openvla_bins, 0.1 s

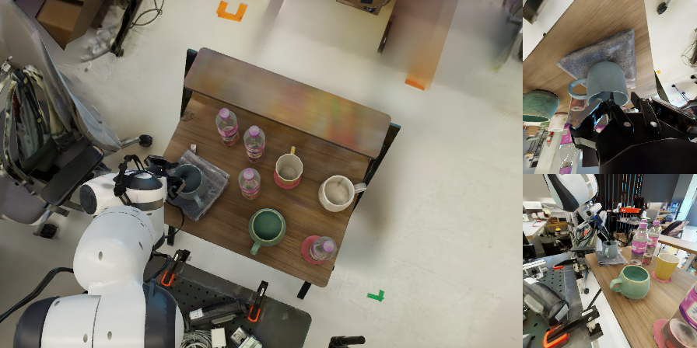R -240 -7 1196, 41 -17 89, -59 -80 11, 44. Camera 1264, 0 -24 -97

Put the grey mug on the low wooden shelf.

128 128 128 128 128 128 127
